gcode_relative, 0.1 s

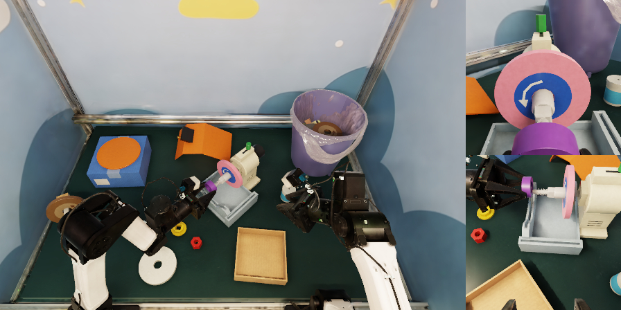R 232 -197 250, 53 62 -58, 76 -65 -1, 37. L 356 24 124, 70 -71 -2, -71 -70 -1, 43. Camera -133 -43 882, 64 -2 -76, 0 -100 2

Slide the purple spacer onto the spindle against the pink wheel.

T1 G91 G1 X0.0 Y0.0 Z0.0 A0.0 B0.0 C0.0 S37.7
T2 G91 G1 X2.5 Y-1.9 Z-0.2 A0.0 B0.0 C0.0 S0.0
